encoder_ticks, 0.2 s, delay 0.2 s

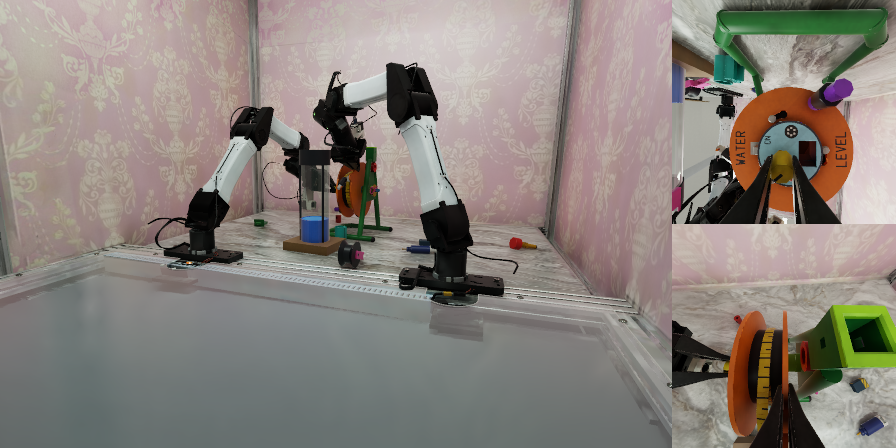R joints 54 113 109 -60 40 51, 359 9 218, 71 -11 -70, -11 -99 4, 5. L joints -7 132 114 -80 66 -83, 403 98 145, -18 -90 -41, 98 -17 -6, 20. Camera -796 -343 273, 92 33 -19, 34 -94 0
2663,3339,3292,1366,2500,2624,5,1970,3555,3340,1136,2796,1105,20

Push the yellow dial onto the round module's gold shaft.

2663,3339,3292,1366,2500,2624,0,1969,3543,3293,1179,2827,1092,0
